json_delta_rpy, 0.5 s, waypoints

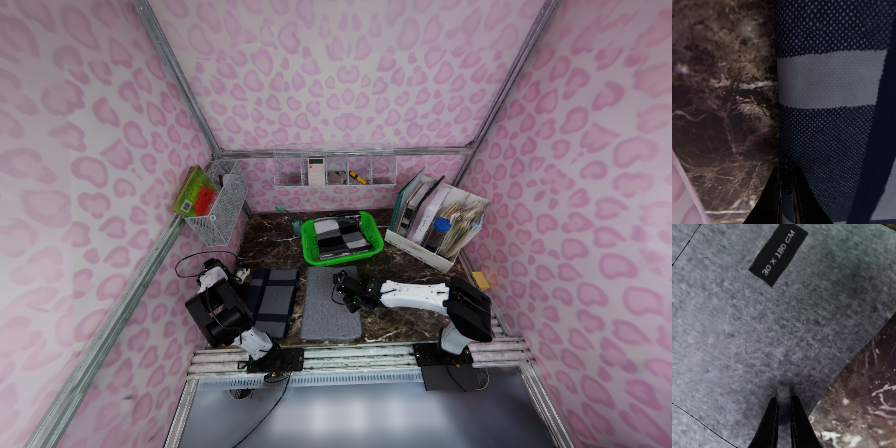R 198 12 53, 34 21 -92, 56 -83 2, 9. L 233 468 34, 10 -6 -99, -11 -99 5, 9. Camera -108 66 898, 64 0 -77, -3 -100 -2

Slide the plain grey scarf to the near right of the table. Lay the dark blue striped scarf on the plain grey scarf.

{"right": {"position": {"x": -5.5, "y": -213.3, "z": 12.6}, "rotation": {"roll": 1.6, "pitch": -0.1, "yaw": 1.3}, "grip": 0.00}, "left": {"position": {"x": -25.8, "y": -196.5, "z": 6.5}, "rotation": {"roll": -6.7, "pitch": 1.4, "yaw": 3.7}, "grip": 0.00}}
